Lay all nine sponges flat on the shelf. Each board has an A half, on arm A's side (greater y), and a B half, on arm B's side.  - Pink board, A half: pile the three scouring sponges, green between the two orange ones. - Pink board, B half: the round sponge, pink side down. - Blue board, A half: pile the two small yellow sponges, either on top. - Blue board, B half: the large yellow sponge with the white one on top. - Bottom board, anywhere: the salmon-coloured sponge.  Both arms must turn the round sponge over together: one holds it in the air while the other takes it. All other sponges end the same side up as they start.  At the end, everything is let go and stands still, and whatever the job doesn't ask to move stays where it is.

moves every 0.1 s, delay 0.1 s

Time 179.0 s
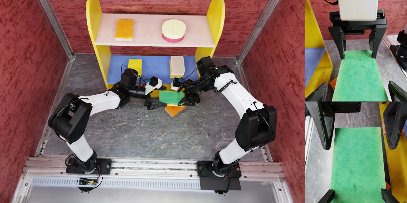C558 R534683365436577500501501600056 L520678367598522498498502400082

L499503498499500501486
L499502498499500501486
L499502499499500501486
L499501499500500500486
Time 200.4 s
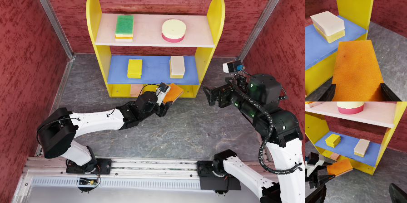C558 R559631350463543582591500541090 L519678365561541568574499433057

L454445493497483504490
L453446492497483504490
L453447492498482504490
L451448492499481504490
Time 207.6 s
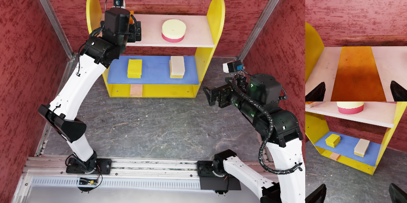C558 R559631350463543582591500541090 L474613407500530595600500500091

L500490463
L498485454
L494483454
L491489467500497499500
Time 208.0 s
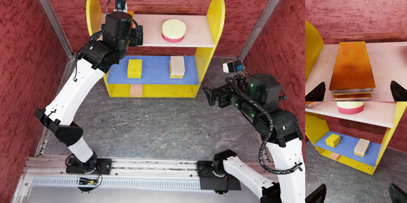C558 R559631350463543582591500541090 L476610398502529596600502498091

L491498474498496500500
L494503479497496500500
L496503479497497500500
L495499478
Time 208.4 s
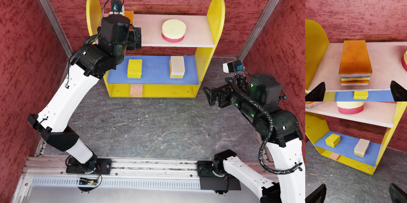C558 R559631350463543582591500541090 L475608391501529596600501499091

L492497479
L491496481
L492496483
L494498484
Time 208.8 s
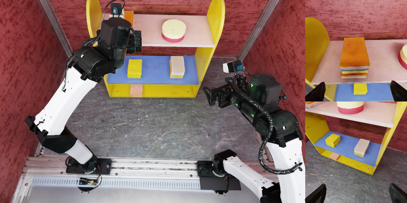C558 R559631350463543582591500541090 L475607387501529596600501499091

L495498485
L494498486
L493496489
L492495490
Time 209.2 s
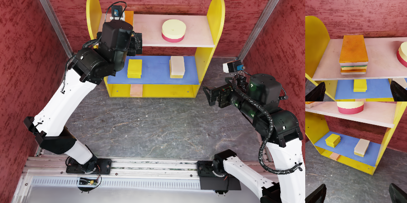C558 R559631350463543582591500541090 L476607384501530595600502499091

L492495492
L493495492
L493495492
L493495492
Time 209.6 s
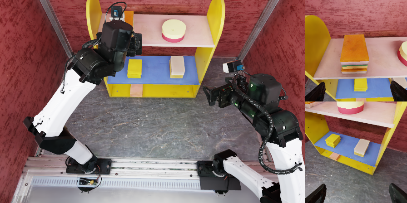C558 R559631350463543582591500541090 L475608384500530595600502500091

L494495493
L496496495
L499498498
hold
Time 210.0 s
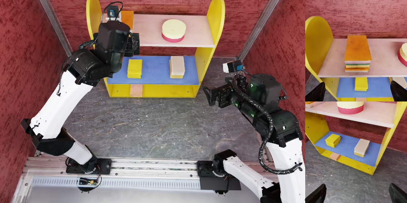C558 R559631350463543582591500541090 L474606382499529596600500501091

L501502501
L501502502
L502502502
L502502502
L502502501
L502502502
L501502502
L501502502
L502502501
L503502501
L502502501
L501502501
L501502502
L502502501
L502502501
L502502501
L501501501
hold
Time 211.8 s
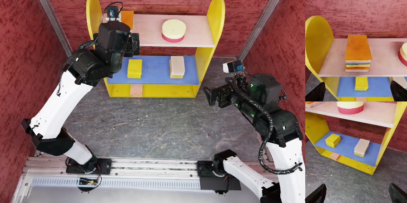C558 R559631350463543582591500541090 L474606382499530595600500501091

done
